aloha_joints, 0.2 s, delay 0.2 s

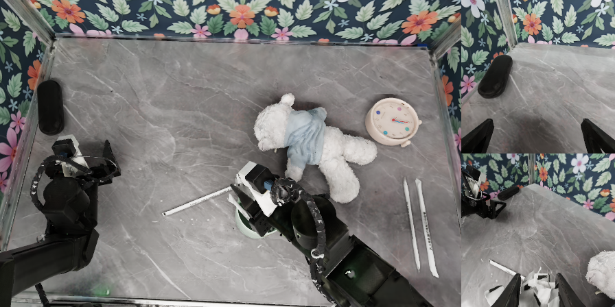R joints 45 72 40 10 -3 -1, 281 -16 205, 62 68 -39, 74 -67 0, 38. L joints 1 94 16 61 -15 -1, 374 354 90, 92 26 -29, 25 -97 -6, 96. Camera 156 0 762, 31 2 -95, 4 -100 -1
[0.018, 1.640, 0.274, 1.067, -0.256, -0.022, 1.00, 0.780, 1.261, 0.704, 0.169, -0.047, -0.017, 0.39]

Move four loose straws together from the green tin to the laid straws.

[0.018, 1.640, 0.274, 1.067, -0.256, -0.022, 1.00, 0.779, 1.276, 0.640, 0.243, -0.051, -0.012, 0.38]
